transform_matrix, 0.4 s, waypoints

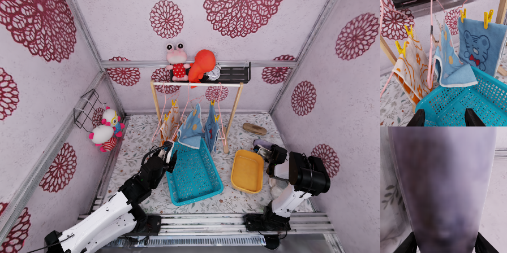R 378 -453 62, 79 -42 -44, 37 -23 90, 61. L 255 149 268, 91 -32 -28, -37 -91 -18, 47. Camera -129 63 896, 64 0 -76, -1 -100 0
right matrix: 0.479 0.375 0.794 0.378 0.877 -0.234 -0.420 -0.453 0.028 0.897 -0.441 0.062; gripper: 0.061
left matrix: 0.198 -0.371 0.907 0.255 -0.262 -0.912 -0.316 0.149 0.944 -0.175 -0.278 0.268; gripper: 0.047

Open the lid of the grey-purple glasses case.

right matrix: 0.461 0.383 0.800 0.376 0.887 -0.232 -0.400 -0.451 0.032 0.894 -0.446 0.054; gripper: 0.057
left gripper: 0.046
